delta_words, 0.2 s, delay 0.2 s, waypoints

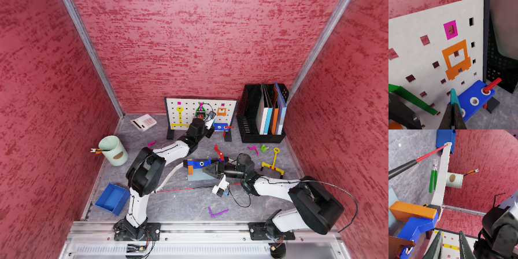R 65 717 342, -98 16 15, -17 -98 -12, 20. L 105 665 605, 54 21 82, 79 20 -57, 6. Camera 879, 1 77 63, 100 -2 0

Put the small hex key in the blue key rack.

R right 0 tipaway 1 open 1 L right 1 down 15 away 1 tipnear 1 tipleft 1 close 6
